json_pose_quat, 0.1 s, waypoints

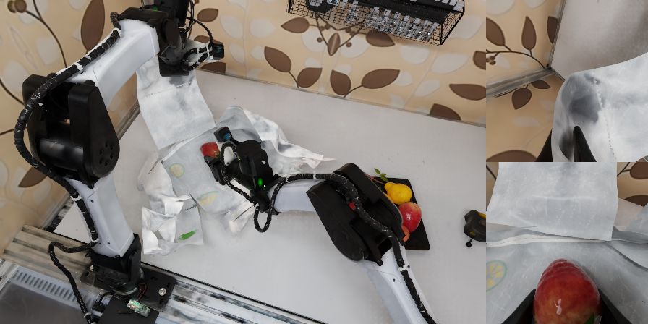R 371 237 33, 50 81 -30, 85 -52 0, 54. L 473 364 235, 60 28 -74, -69 -28 -67, 13. Camera -117 3 710, 57 18 -80, 30 -95 0
{"right": {"position": [0.371, 0.237, 0.033], "rotation": [0.290, -0.704, -0.393, -0.516], "gripper": 0.054}, "left": {"position": [0.473, 0.364, 0.235], "rotation": [0.305, -0.780, 0.514, -0.186], "gripper": 0.013}}

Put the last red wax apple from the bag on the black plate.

{"right": {"position": [0.333, 0.174, 0.073], "rotation": [0.263, -0.740, -0.403, -0.470], "gripper": 0.048}, "left": {"position": [0.475, 0.364, 0.235], "rotation": [0.307, -0.779, 0.512, -0.191], "gripper": 0.006}}
